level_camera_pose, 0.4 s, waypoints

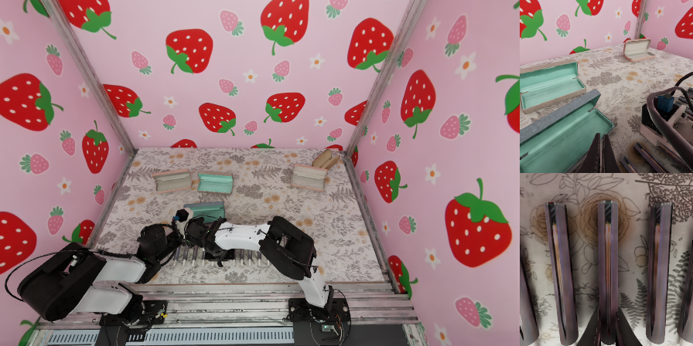R -116 878 334, 0 98 21, 100 -1 1, 14. L -200 780 421, 62 19 76, 77 -1 -63, 3. Camera 893, 2 76 65, 100 -3 0
R471719334500598521600499501014 L450695355562519576577499437003

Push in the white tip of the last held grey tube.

R471719333500598521600500501029 L450695355562519576577499437004
